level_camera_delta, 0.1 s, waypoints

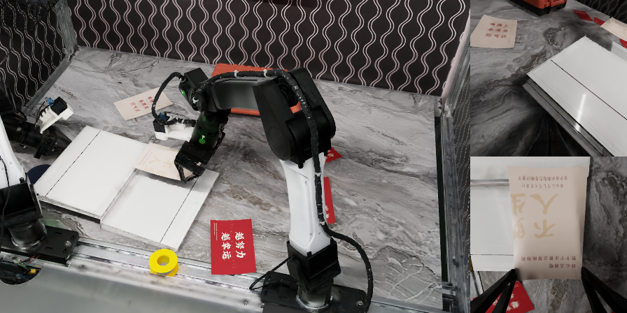R -98 852 853, -32 94 8, 33 3 94, 91. L -415 913 977, 81 56 17, 33 -21 -92, 0. Camera 938, 0 70 72, 100 0 0

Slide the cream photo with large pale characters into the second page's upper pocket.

R494504502500500501498 L500500500501501500500
